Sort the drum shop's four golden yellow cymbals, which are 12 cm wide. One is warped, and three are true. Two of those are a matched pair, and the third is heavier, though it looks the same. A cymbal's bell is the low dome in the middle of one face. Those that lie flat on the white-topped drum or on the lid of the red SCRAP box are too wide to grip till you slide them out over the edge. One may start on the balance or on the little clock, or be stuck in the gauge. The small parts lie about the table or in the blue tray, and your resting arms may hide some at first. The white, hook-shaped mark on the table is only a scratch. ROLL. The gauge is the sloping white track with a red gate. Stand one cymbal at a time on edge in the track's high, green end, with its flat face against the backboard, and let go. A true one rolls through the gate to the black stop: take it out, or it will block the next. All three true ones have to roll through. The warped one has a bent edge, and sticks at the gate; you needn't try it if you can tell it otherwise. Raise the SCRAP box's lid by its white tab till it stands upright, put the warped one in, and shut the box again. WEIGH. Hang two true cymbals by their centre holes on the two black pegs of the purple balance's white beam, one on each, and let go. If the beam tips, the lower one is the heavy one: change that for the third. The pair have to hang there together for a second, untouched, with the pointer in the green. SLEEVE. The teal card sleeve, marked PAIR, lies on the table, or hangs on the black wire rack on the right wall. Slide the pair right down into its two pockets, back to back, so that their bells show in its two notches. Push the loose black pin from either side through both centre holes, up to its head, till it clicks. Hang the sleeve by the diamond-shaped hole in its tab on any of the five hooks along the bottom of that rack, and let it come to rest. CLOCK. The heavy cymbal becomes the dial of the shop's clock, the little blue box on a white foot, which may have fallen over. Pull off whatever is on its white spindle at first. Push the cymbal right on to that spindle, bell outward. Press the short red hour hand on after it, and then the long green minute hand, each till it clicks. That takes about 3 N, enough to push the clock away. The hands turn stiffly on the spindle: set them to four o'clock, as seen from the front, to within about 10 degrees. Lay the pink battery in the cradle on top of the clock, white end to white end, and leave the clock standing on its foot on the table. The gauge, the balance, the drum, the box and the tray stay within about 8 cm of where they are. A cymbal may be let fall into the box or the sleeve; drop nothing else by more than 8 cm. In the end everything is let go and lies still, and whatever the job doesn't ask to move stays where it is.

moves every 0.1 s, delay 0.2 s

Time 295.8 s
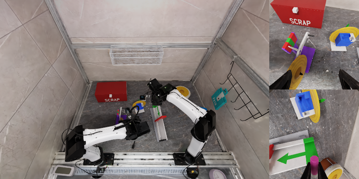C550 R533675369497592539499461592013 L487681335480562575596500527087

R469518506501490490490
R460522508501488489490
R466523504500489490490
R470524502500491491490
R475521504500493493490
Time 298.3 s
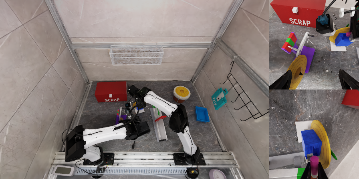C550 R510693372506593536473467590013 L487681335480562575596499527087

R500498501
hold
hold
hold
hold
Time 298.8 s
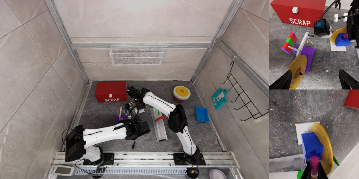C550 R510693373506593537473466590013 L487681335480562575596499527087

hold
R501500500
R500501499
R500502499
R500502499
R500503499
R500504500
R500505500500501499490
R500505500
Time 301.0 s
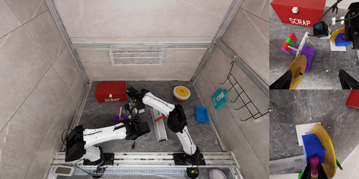C550 R509695372508593536474467591013 L487681335480563575596499527087

R497505500
R497505500
R497506500499500500490
R497506500
R498506500
R498504500
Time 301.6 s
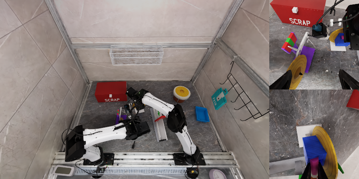C550 R509697372508593536474467591013 L487681335480563575596499527087

R498502500
R498502500
R498502500
R498502500
R498502500
R498502500
R498502500
R499502500
R499502499
hold
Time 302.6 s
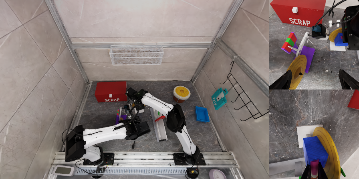C550 R509697372508593536474467591013 L487681335480563575596499527087

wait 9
R500501499499499500514
R500501499499499500509
R500501499499499500506
R502500499
R503500499
R503500499
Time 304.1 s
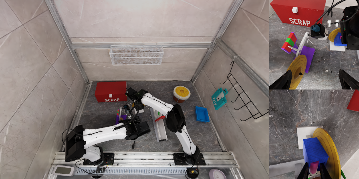C550 R508698373506593535474467591022 L487681335480563575596499527087

R503500499
R503500499
R503500499
R504500499
R504500498
R505498497499500498500
R506496496
R505492495
R504488495500501498500
R503487495
R501485496
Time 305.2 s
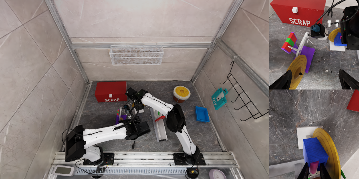C550 R508698373506593535474467591021 L487681335480563575596499527087

R500484499
R501485501
R503486502503501499500
R503486503503502500500
R504487503503502500500
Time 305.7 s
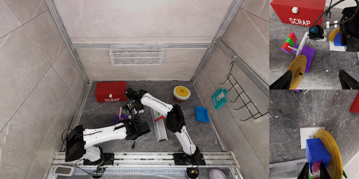C550 R507697371507594533473470591021 L487681335480563575596499527087

R503487503503502500500
R503487503503502500500
R502488503503501500500
R502491503503501500500
R503493502
R502494502
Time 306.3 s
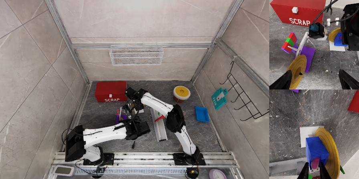C550 R507696371507594533473469591021 L487681335480563575596499527087

R501494501
R501495501
R500495500
R500495500
R500497499
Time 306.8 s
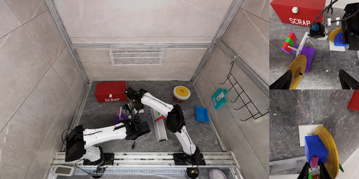C550 R508695371508593535474468591021 L487681335480563575596499527087

hold
R501502499
R501503499
R501503499
hold
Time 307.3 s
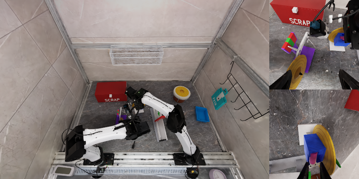C550 R508694371507593535474468591021 L487681335480563575596499527087

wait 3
R500499499499500499500
R502498497
R503492494499500498500
R503487491498501498500
R502478488499501499500
R499470488501500501500
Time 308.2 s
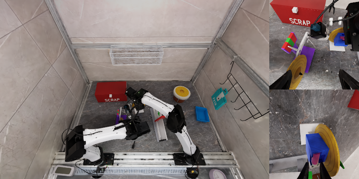C550 R509694370509594534473470591021 L487681335480563575596499527087

R501472493502502503500
R502475499503504504500
R514477511504510506500
R525479520505516507500
R523484519504514506500
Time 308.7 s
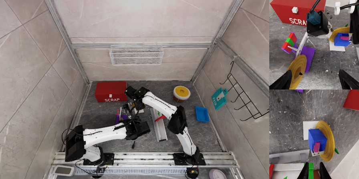C550 R508685367507593535476467591021 L487681335480563575596499527087

R529486523504519506500
R529489526504521508500
R521494520503517506500
R521493522503519508495
R520492524504521509495
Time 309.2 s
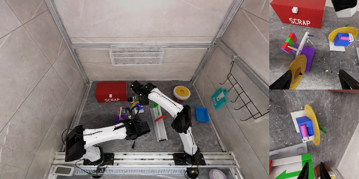C550 R518680373507592538496462593021 L487681335480563575596499527087

R519491527505525511500
R519490530505527513500
R516491530506527514500
R515497528504527513500
R513504526503527513500
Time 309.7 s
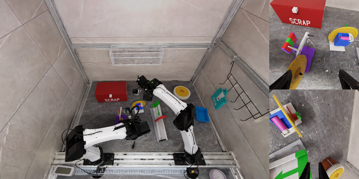C550 R527676382508591541525459587016 L487681335480563575596499527087

R511505526503527514500
R511510525502527514494
R510512526502526515494
R510511526502526516500
R511509526503526516500
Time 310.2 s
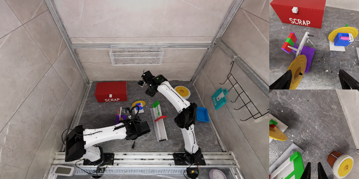C550 R534672390509590544560460569011 L487681335480563575596499527087

R512509526503526517500
R512509526503526517500
R513509525504525518500
R515509524504525518500
R517509522503525518500
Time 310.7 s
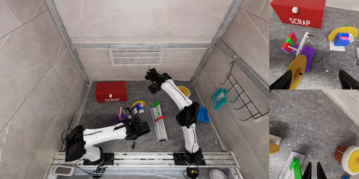C550 R541672396507589545583469547011 L487681335480563575596499527087

R518501521505525519500
R520496521506524520500
R521495519506524520500
R522493518507523520500
R523492518507523520500
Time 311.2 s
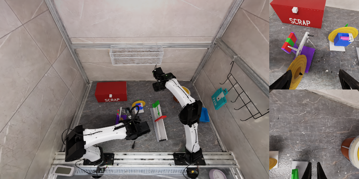C550 R551676401505589544598486516011 L487681335480563575596499527087

R524493518507523521495
R524493519508523521495
R525495518508522521493
R526495518508521522500
R526495519508521522500
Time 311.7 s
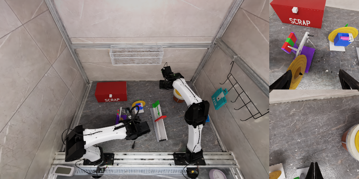C550 R562675405501588548599506486000 L487681335480563575596499527087

R527494520508521522500
R527495519508520523500
R527496518508520523500
R528497518508519523500
R529496519509519523500
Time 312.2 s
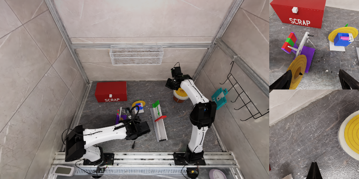C550 R574676408496586551588527462000 L487681335480563575596499527087

R529497519509518523500
R529498518509518523500
R528498519509517524500
R528499519509517524500
R528500519509517524500
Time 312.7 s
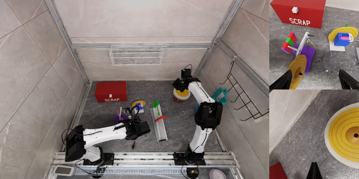C550 R588680410490582557566548442000 L487681335480563575596499527087

R527501518509516524500
R518498516508511518500
R515499515507508515500
R513501514506506512500
R514506511505505511500
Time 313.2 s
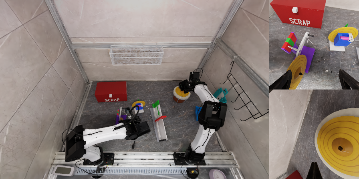C550 R600682413484575564536565433000 L487681335480563575596499527087

R514510509503505510500
R512509509503504507500
R509509509503503505500
R508511508502502504500
R509513507501501504500
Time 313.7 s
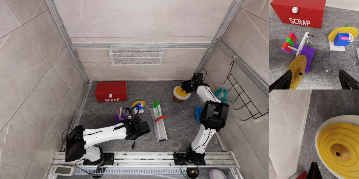C550 R604683414481572567525569433000 L487681335480563575596499527087

R511513507501501503500
R511514506500501503500
R508515506
R505515506
R504515507
